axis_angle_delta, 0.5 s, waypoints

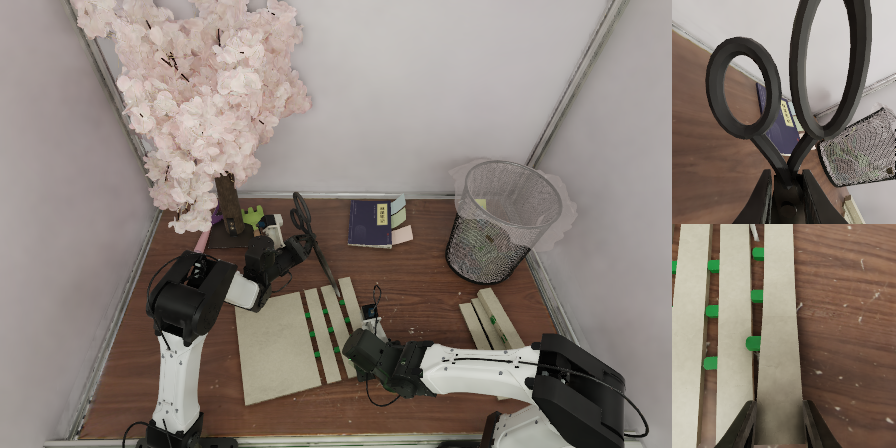R 209 -69 46, 58 14 -80, 24 -97 0, 32. L 494 80 101, 78 -61 -16, -25 -53 81, 22. Camera -148 24 888, 66 -1 -75, 0 -100 2

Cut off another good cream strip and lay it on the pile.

right position: -1.0 -0.4 0.2; rotation: -0.23 0.93 0.29 6.9; gripper: 0.0
left position: -2.7 -3.4 -0.1; rotation: 0.01 -0.05 -1.00 11.4; gripper: 0.0
